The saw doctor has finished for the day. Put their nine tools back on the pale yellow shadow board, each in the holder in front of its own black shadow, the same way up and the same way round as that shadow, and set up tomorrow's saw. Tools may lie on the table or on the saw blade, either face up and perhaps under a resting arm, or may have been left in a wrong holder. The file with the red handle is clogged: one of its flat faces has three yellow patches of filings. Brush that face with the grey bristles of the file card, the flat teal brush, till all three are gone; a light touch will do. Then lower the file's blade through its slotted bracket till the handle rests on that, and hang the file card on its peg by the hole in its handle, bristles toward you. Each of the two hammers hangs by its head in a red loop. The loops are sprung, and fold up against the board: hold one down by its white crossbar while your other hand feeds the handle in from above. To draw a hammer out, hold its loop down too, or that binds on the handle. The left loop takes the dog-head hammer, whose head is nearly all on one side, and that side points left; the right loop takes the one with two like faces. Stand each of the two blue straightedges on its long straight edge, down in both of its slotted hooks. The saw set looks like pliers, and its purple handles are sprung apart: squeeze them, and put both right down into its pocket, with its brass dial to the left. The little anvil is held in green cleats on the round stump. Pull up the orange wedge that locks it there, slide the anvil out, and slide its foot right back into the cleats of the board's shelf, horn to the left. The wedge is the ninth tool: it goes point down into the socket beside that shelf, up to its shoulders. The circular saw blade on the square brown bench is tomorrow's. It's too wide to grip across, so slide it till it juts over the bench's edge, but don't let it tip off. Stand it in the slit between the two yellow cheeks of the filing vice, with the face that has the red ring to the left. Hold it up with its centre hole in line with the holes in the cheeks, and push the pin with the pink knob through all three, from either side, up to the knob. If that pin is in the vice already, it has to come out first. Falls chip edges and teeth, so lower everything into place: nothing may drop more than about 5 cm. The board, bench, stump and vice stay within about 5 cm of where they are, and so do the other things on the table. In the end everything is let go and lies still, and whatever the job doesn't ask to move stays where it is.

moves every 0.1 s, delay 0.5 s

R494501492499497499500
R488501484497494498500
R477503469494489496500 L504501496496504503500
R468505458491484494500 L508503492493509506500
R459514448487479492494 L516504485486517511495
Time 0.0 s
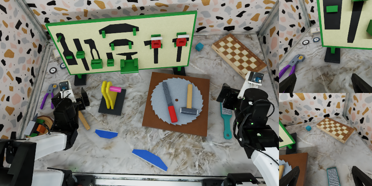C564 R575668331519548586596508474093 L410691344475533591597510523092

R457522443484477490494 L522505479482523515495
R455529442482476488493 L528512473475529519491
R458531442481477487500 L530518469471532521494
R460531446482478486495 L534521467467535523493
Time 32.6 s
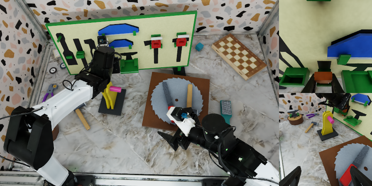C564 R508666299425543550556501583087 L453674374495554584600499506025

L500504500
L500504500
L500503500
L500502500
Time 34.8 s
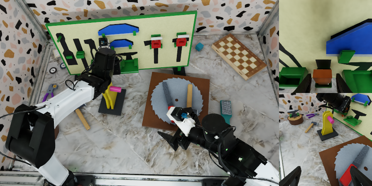C564 R508666299425543550556501583087 L453677374495555583600500506041

L448492441496466484510
L445500441495463484507
L444506442495463487510
L443509442495463489507
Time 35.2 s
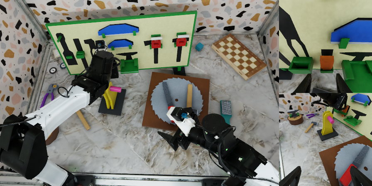C564 R508666299425543550556501583087 L451671366494555583600498509042

L441510441496463492510
L442510440497463494507
L443511439498465497510
L443512438498466500507
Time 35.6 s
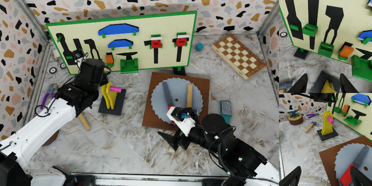C564 R508666299425543550556501583087 L439666351480559578592483536055

L444514438498468504510
L445514439497469507507
L447517439495472510510
L448519440494474512507
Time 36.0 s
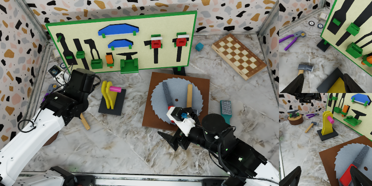C564 R508666299425543550556501583087 L423667336461564567573476565068

L451523443492477515505
L453525448490480517500
L462523459490485516500
L470518470491489515500
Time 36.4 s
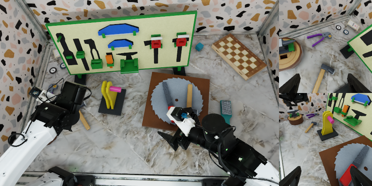C564 R508666299425543550556501583087 L406673318441564549548479585082

L482508484496493511500
L489501491498496508500
L493497494500498506500
L494497494499498505500
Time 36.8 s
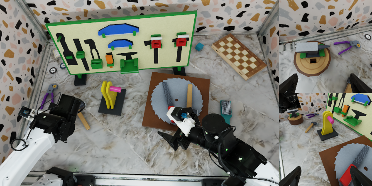C564 R508666299425543550556501583087 L393681305426560531532490594086

L494498492498498504500
L494497492498498504500
L495498492497498503500
L497499494498499502500
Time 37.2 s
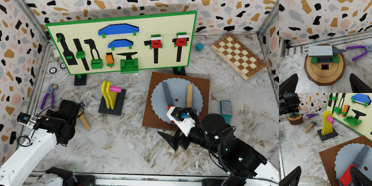C564 R508666299425543550556501583087 L388685301420555525527496596086

L498499495
L499500497
hold
hold
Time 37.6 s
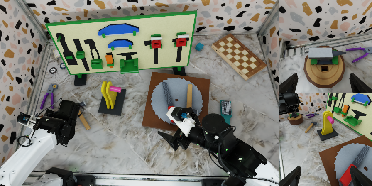C564 R508666299425543550556501583087 L388685301419553524526496596086

hold
hold
L492505502
L483511504
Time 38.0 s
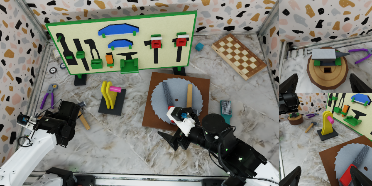C564 R508666299425543550556501583087 L387684300418552523525498597086

L478515507
L479515513500503499500
L485512519502505499500
L488509521503506498500
L495505520503506498500
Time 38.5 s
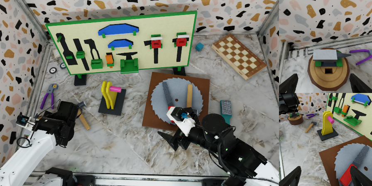C564 R508666299425543550556501583087 L385685299417552521524498597086

L499505516502505497500
L501506513502504497500
L501506512503503497500
L501506512503503496500
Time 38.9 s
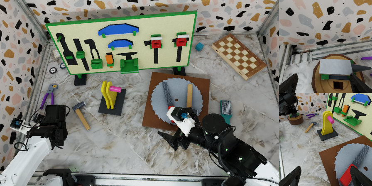C564 R508666299425543550556501583087 L377690297415551517520501598086

L501506512504502496500
L501506512504502496500
L501506512504502496500
L504505512504502496500
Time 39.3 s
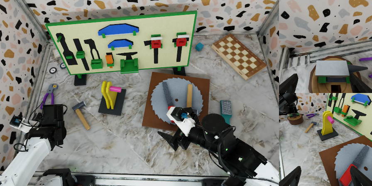C564 R508666299425543550556501583087 L376689299415550518523502597086

L507503511504502496500
L509501510504502496500
L511499509504502496500
L510498509503502497500
L508498509503502497500
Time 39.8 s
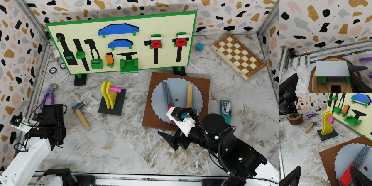C564 R508666299425543550556501583087 L376689299415550519523503597086

L505498509503502497500
L504498510503502498500
L504497511503502498500
L504497511503502498500
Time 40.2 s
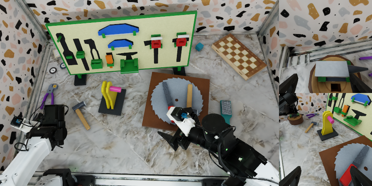C564 R508666299425543550556501583087 L377690299416551519523502597086

L504498510503502498500
L503500507502501498500
L502501504
L501500503
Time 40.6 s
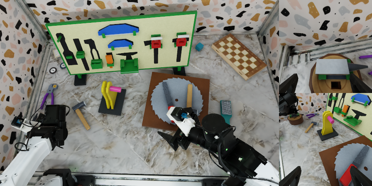C564 R508666299425543550556501583087 L378690298416551519523502597086

L501499502
hold
hold
hold
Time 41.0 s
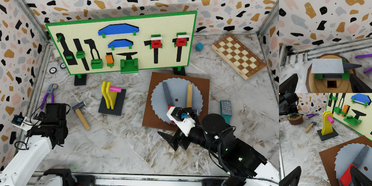C564 R508666299425543550556501583087 L378689300417552520524500597086

hold
L498501501
L496502502
L495503502
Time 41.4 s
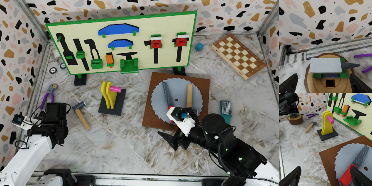C564 R508666299425543550556501583087 L379689301417552521524499597086

L494505502500501500500
L493506500
L493508499
L495508497
L497507495497501500500
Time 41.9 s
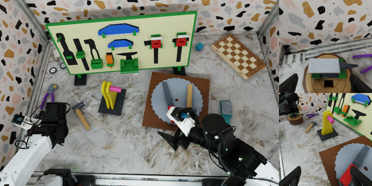C564 R508666299425543550556501583087 L379689302417552522524497597086

L498507494496500500500
L498507493496500500500
L498507493496500500500
L498506494497500500500
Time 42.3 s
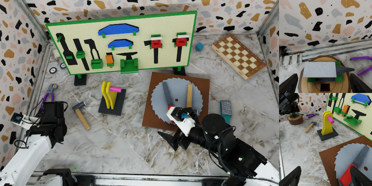C564 R508666299425543550556501583087 L378689304418552524524495597086

L499504496
hold
hold
hold
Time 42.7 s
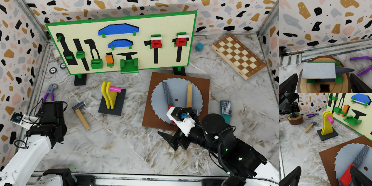C564 R508666299425543550556501583087 L377690303418552523525496597086

hold
L499500500500500500488
L499500500500500500488
L499500500500500500460
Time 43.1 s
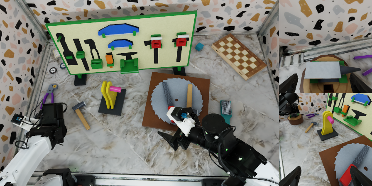C564 R508666299425543550556501583087 L377691302418552522525498597086

L500499500500500500460
L500499500500500500460
L500500500500500500460
L500500500500500500460
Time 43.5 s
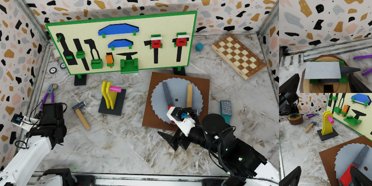C564 R508666299425543550556501583087 L377691302418552522525498597078

L500499500500500500460
L502500498
L505500496500499500490
L509500495
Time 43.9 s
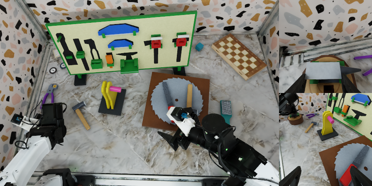C564 R508666299425543550556501583087 L377691302418552522525498597057

L511500493
L513500493
L514500493
L514499494
L514499494
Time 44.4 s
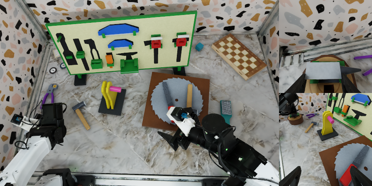C564 R508666299425543550556501583087 L377691302418552522525498597057

L513499494499497500490
L513499494499497500490
L513499494
L513498494
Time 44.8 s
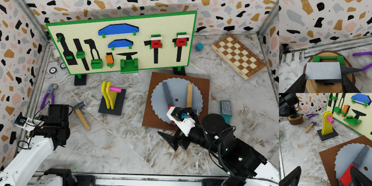C564 R508666299425543550556501583087 L381691301418552523526497597057

L514498496
L514498498500500499490
L510498499
L506498499
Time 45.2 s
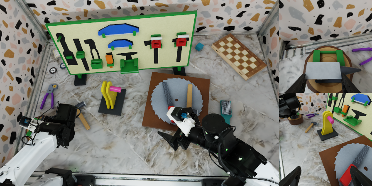C564 R508666299425543550556501583087 L385691300418552523525498597057

L503498500
L503498500
L503498500
L503498500
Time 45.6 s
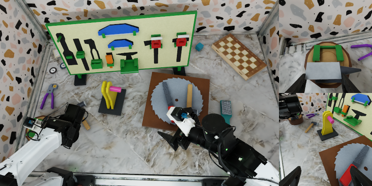C564 R508666299425543550556501583087 L388691299418552523525498597058

L501498501
hold
hold
hold
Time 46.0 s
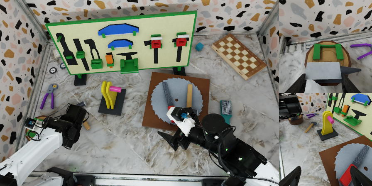C564 R508666299425543550556501583087 L389691299418553523525497597058

hold
hold
hold
hold
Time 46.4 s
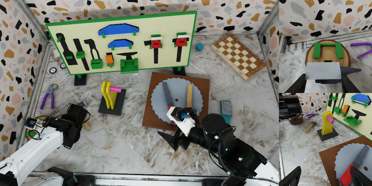C564 R508666299425543550556501583087 L390691299418553522525498597058

L500489501500502501490
L501480501500505501490
L504471504501512502490
L506466506500518503490
L512476515499529504490
L517486525497536505490
L525497532497543505490
L531502536497546505490
R496503497500498500500 L540501538500548504490
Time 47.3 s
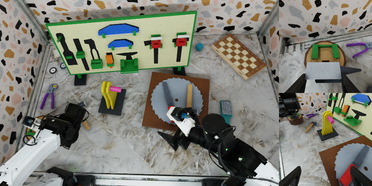C564 R508666299425543550556501583087 L391686300421554528530495595058

R493506494500496500500 L546497539503549503490
R487513489500492501500 L552495536505550502490
R482516484501488502500 L557493533506550501490
R476519479502484503500 L561491528508551500490
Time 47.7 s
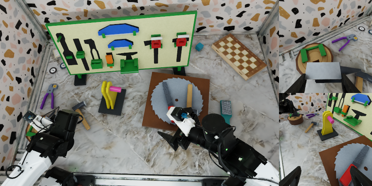C564 R508666299425543550556501583087 L396683304434555551560498580058

R472517476503482504500 L564489525509551498490
R470515474504481506500 L567488519510552497490
R469513474504480507500 L568486515511552496490
R470511475504480508500 L568484509513552495490
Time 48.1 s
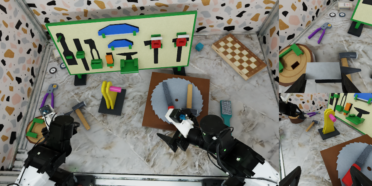C564 R507669297424545547553501584087 L407687309461558571589503546058

R469509475505480508500 L567482504514551494490
R469509476505481509500 L566481498514552494490
R469510477505481509500 L565480494514552493490
R470510484505486509500 L562480489515553492490
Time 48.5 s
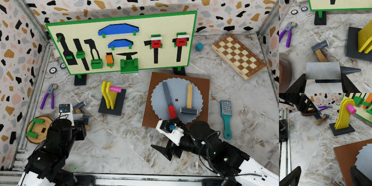C564 R500680290418547534539503592087 L422691311497563578600503501058

R471510490505489509500 L559482484514553492490
R474507496505493509500 L554480479515554491490
R477505500505495508500 L550479475515554490490
R480500501505496508500 L543477472515555488490
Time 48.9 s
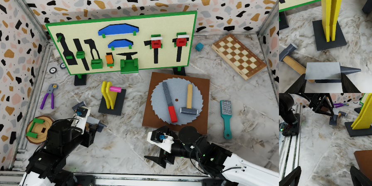C564 R492689284413546518523504597087 L438693308533565569590499457058

R482497501504497508500 L538476469514555487490
R486491501504498507500 L531479467513554486490
R488488501504498507500 L526484463512553486490
R491486501503498506500 L520492470510541485490
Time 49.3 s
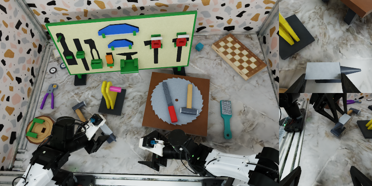C564 R485698281411545511514504599087 L450698300560567544563494422058

R492489501502499504500 L516498479509528485490
R493492500501499503500 L514499488508516484490
R494493500501499503500 L513499494507510485490
R495495500 L511501494505506487490
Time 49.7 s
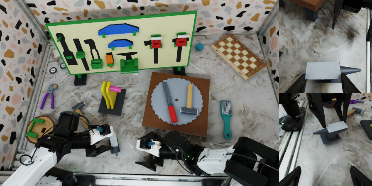C564 R482702281410543510512503599087 L457699290574566510520493402058

R497498500 L509502494503504489490
R499499499 L506504494502503491490
L505507494501503493490
L503506494501502494490
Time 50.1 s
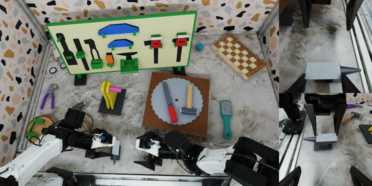C564 R481699282409540510512501599087 L459702285577564492493496400058

L502506494502502496490
L501505494502502497490
L500505494502502497490
L500505494502501498490
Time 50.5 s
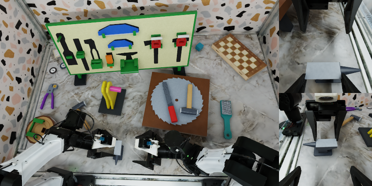C564 R480699282408538510512501599087 L461702285581559491491498400058

L500505494502502498490
L500505494
L499505495
L498505496
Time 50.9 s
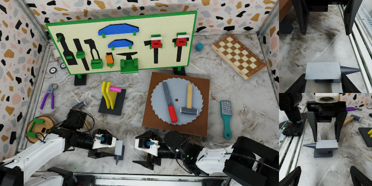C564 R480698282408538510511501599087 L461702285582557491490498401058

L498505496
L498505496
L499501498500500501524
L499496500500500500524
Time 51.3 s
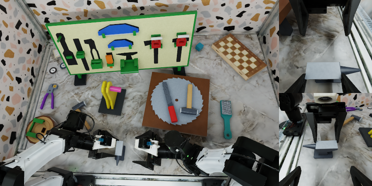C564 R480698282408538510511501599087 L462702285583555491489500401058

L498493500500500500522
L498488499
L494478501
L490468502500500497500
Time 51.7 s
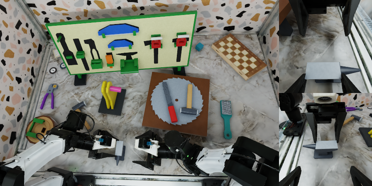C564 R480698282408538510511501599087 L462702285583555491489500401058

R494504501500499499500 L487462501500500497500
R488506502 L486462496498501497500
R482508503500498500500 L478466497494497499500
R480510503 L470470502490492501500
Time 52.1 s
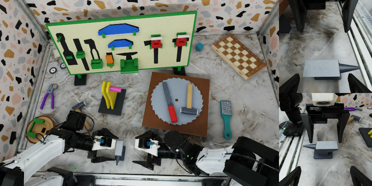C564 R480698282408538510511501599087 L461703285582557491489500401081

R480509504501498501500 L457482514485482506500
R479506505 L448494523481474510500
R480504506 L443503529478469513500
R482504504501499501500 L441506533478466514500
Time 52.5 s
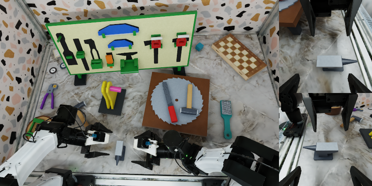C564 R478699282408538509510501599087 L455694289581558495492503400081

R486504503 L439506537477464515500
R489505504 L438507539478462516500
R491507503 L436507543479460517500
R491507503 L434508544480459517500
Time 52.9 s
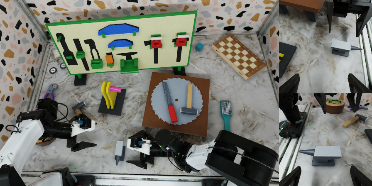C564 R473702283408539507508502600087 L440690297575566506514494401081

R492505503 L432508545480457517500
R494504505 L431508545481456518500
R496504505 L431507544481456518500
R497504505 L431507543481456519500
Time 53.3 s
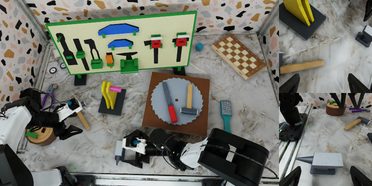C564 R468702283408538505506501600087 L419694312554582515553480418081

R498504505 L434506539482457518500
R498504505 L440506532483459516500
R498503504 L453504520485465512500
R498501503 L463502512487471509500
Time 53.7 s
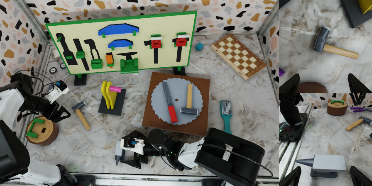C564 R467703283408538504505502600087 L401697325533593516580481444081

R499499502 L479500502491480505500
L490499496494487502500
L498498493496492500500
L500498495498494499500
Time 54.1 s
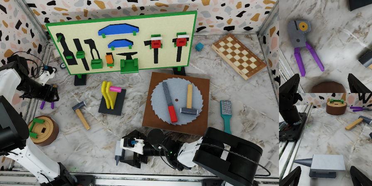C564 R467704283408539505506501600087 L382700342508599510598494479081

L500498498499496498500
L500498499499496498500
L500497499500497498500
hold
